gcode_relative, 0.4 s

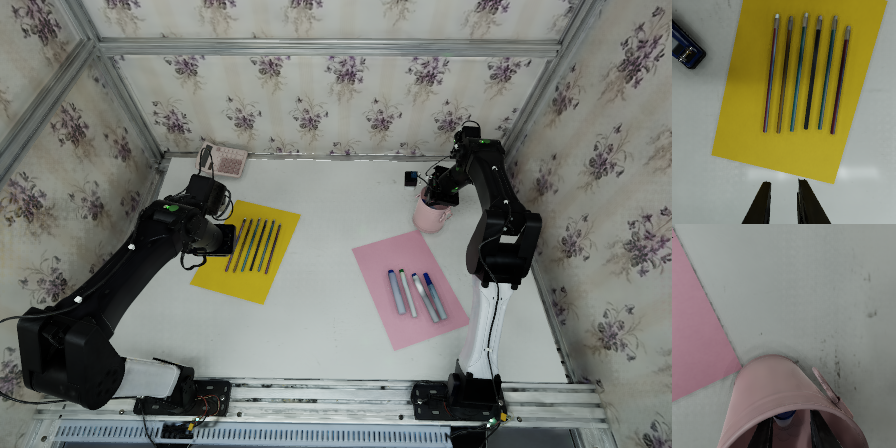R 496 -280 104, 22 32 -92, 97 -6 22, 23. L 304 237 154, 36 0 -93, 0 -100 0, 15. Camera -118 -30 868, 57 0 -82, 1 -100 1

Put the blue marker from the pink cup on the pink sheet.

T1 G91 G1 X0.0 Y-0.3 Z-0.4 A0.0 B0.0 C0.0 S22.3
T2 G91 G1 X0.0 Y0.0 Z0.0 A0.0 B0.0 C0.0 S15.9
